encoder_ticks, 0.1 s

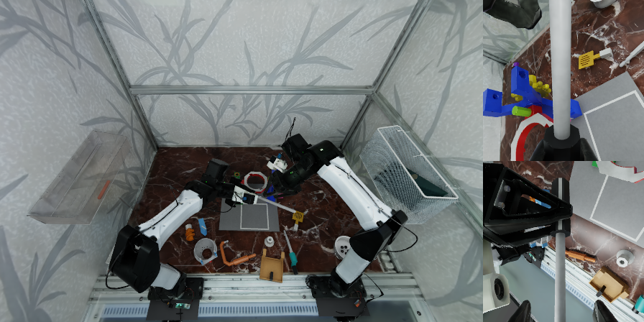R joints 31 99 111 -88 -33 20, 246 -49 281, -12 58 -81, 22 -78 -59, 50. L joints -28 84 64 -23 42 77, 285 19 215, 15 -84 -52, -76 24 -60, 22. Camera -111 61 894, 64 -1 -77, -1 -100 0
2398,3178,3310,1050,1673,2271,50,1726,3006,2777,1784,2523,2924,22

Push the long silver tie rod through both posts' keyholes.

2398,3178,3310,1050,1673,2271,50,1727,2999,2776,1783,2523,2923,0
